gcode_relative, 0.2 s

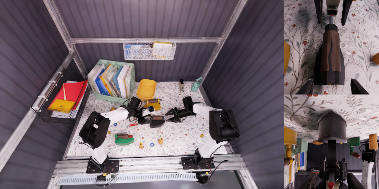R 287 -143 101, 1 87 -50, -100 1 0, 41. L 284 -11 99, -1 -77 -64, -100 -3 5, 54. Camera -118 57 883, 63 -2 -78, -4 -100 0

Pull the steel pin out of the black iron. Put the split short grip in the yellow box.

T1 G91 G1 X0.0 Y0.0 Z0.0 A0.0 B0.0 C0.0 S42.5
T2 G91 G1 X0.4 Y-0.1 Z0.1 A0.0 B-0.2 C0.2 S54.1
